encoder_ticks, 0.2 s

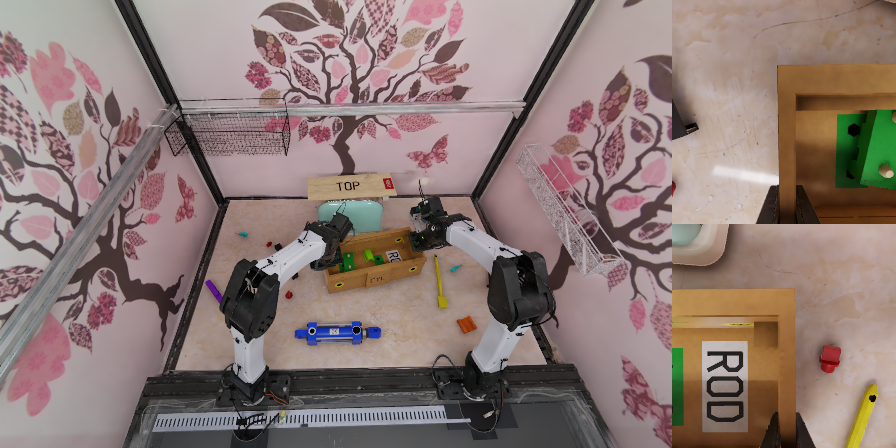R joints 12 104 78 -41 0 0, 418 -220 99, 39 8 -92, 20 -98 0, 8. L joints -34 109 87 -56 -13 -45, 353 106 101, 30 6 -95, 20 -98 0, 8. Camera -128 71 888, 64 -1 -77, -2 -100 -1
2185,3232,2936,1584,2052,2049,8,1657,3286,3033,1415,1904,1537,8

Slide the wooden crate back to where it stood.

2241,3150,2891,1572,2097,2152,0,1683,3205,2984,1418,1912,1617,0
